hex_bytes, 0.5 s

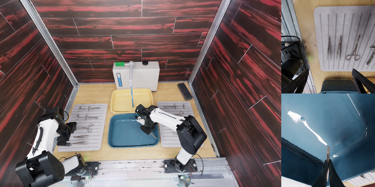R 51 822 337, 1 100 -1, 69 0 72, 5. L -436 767 272, 0 100 -1, -3 1 100, 94. Camera 894, 0 77 63, 100 0 0

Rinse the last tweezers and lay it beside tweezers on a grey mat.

80A80671F8007F5814FFF80080080080080080000A
